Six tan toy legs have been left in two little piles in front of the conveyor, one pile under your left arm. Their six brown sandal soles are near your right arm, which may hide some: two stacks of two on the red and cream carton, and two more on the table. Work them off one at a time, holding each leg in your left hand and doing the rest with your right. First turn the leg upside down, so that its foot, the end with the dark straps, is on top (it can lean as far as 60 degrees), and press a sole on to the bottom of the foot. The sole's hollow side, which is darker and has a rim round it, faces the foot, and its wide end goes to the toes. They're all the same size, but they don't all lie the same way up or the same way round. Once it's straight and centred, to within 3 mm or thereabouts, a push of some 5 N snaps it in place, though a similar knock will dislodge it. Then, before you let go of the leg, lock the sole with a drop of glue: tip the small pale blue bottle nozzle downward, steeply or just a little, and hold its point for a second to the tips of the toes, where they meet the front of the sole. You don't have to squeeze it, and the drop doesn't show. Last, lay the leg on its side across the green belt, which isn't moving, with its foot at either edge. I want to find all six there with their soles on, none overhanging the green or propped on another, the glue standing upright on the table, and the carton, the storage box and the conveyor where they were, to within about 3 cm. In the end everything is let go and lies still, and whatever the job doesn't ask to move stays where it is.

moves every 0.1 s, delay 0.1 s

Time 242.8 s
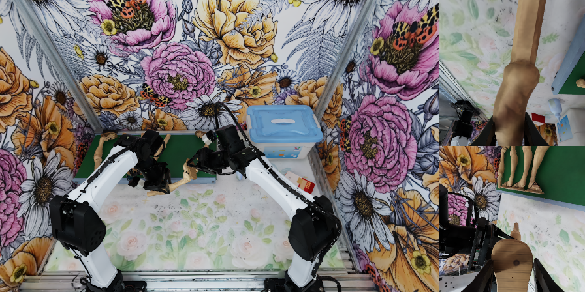C550 R476661365417552518555581521043 L455682351535593491504508600029

R495523486492496496500 L526480509508504486490
R494527483490495495500 L531475511510505483490
R494531480489495494500 L536471513512506480490
R494533479488494493500 L537469514513507479490
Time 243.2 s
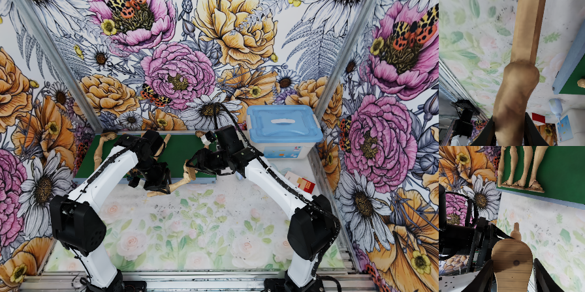C550 R475662365417553517555581521043 L455682351535593491504508600029

R494535478488494493500 L539468514513507478490
R494534478488494493500 L539468514513507478490
R494534478488494493500 L539468514513507478490
R494534478488494493500 L539468514513507478490
R494534478488494493500 L539468514513507478490
R496526483491496495500 L531475512511506483490
R497519488493497496500 L523482510508504487490
R500512493495498497500 L515488507506503492490
R501504497498499499500 L508494504503502496490
R502502498499499499500 L505496503503502497490
R502499500500500500500 L502498502502501499490
R502500499 L503498502
R502500499 L503498502
R502500499 L503498502
R502500499 L503498502
R502500499 L503498502
R502500499 L503498502
R502500499 L503498502
R502500499 L503498502
L502498502
L502498502
L502498502
L502498502
L502498502
R501500499499500500515 L502498502
R501500499499500499515 L502498502
R501500500499500499510
R503497506 L489506498496498504490
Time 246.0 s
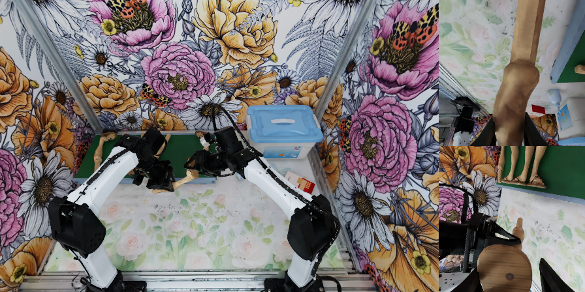C550 R474663362416553513554581522056 L460679352541591496508501600029

R504496509502504500500 L486509497495497506490
R503496509502504500500 L486509497495497506490
R507493509503502499500 L487509497495497506490
R511490509504502499500 L489508498495497505490
